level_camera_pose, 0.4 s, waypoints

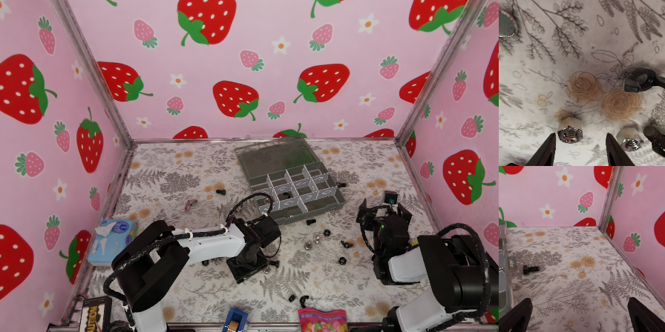R 398 785 484, 29 22 93, 96 -12 -27, 96. L -19 874 308, 4 100 1, 87 -4 49, 51. Camera 900, -2 77 64, 100 2 0
R599696371529522593596488473096 L495718327504600501587496549051

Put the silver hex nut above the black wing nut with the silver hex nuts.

L494721327502600499586499551051
